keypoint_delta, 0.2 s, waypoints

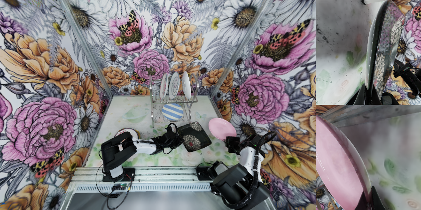R 488 700 256, 4 80 59, -8 60 -80, 6. L 180 702 258, 84 47 27, 44 -88 15, 7. Camera 796, 0 76 65, 100 0 0

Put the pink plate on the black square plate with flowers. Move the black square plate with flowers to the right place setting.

R509478510483509489486500499 L499504499495510498501496500
